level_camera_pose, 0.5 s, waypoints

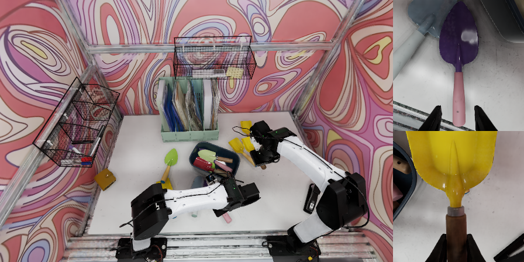R 275 736 417, 8 98 20, 96 -12 23, 21. L 88 784 247, -5 97 25, 87 -8 48, 38. Camera 872, -1 78 63, 100 2 0
R569684354508598520596488523021 L522696312495597525587492548038

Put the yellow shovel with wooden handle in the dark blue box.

R536688365498597523561483577005 L522695312497597526588490547039
